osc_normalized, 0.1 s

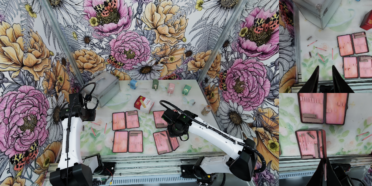R 185 -162 142, 20 -13 -97, 15 -98 16, 7. L 250 361 205, 47 1 -88, 0 -100 -1, 31. Camera -130 66 885, 64 0 -76, 3 -100 2

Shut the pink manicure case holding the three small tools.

[-0.012, 0.083, -0.017, -0.121, -0.012, 0.032, 0.96, 0.000, 0.000, 0.000, 0.000, 0.000, 0.000, 0.37]
